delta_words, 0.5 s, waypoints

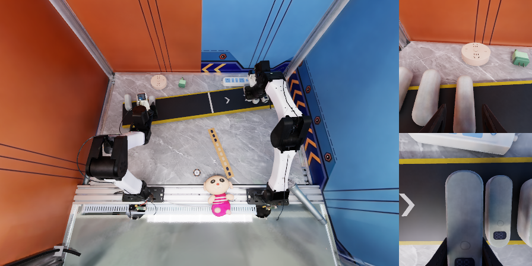R 285 755 514, -5 95 31, 99 0 15, 34. L -275 759 464, -9 37 92, 100 0 10, 44. Camera 853, 0 93 36, 100 0 0

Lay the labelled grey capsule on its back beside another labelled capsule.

R left 4 down 35 away 1 cw 1 close 19 L left 2 down 34 away 18 tipaway 0 close 1
